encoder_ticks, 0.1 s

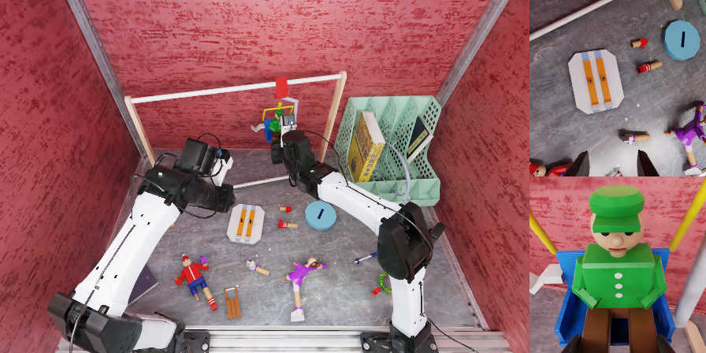R joints 37 118 101 -1 23 8, 534 7 278, 94 20 -28, 21 -98 -1, 47. L joints -21 79 88 -68 10 -7, 296 162 285, 42 -35 -83, -34 -91 21, 35. Camera -119 73 890, 63 -1 -77, 0 -100 2
2464,3390,3196,2039,2308,2142,47,1814,2941,3052,1277,2160,1972,35

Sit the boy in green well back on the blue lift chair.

2461,3398,3199,2044,2294,2135,3,1814,2941,3052,1278,2160,1972,34
